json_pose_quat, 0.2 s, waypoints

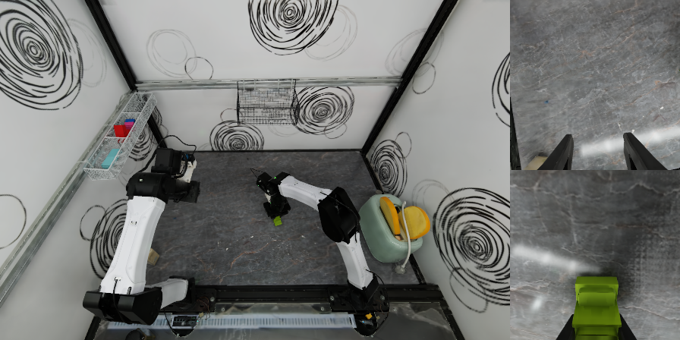R 317 -35 29, -3 -3 -100, 31 -95 1, 31. L 280 276 286, 49 -9 -87, -17 -99 0, 44. Camera -125 55 885, 64 0 -77, -1 -100 -1
{"right": {"position": [0.317, -0.035, 0.029], "rotation": [0.011, 0.987, 0.158, -0.019], "gripper": 0.031}, "left": {"position": [0.280, 0.276, 0.286], "rotation": [0.023, 0.963, -0.083, 0.257], "gripper": 0.044}}

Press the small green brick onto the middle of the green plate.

{"right": {"position": [0.315, -0.028, 0.027], "rotation": [0.003, 0.989, 0.150, -0.002], "gripper": 0.000}}
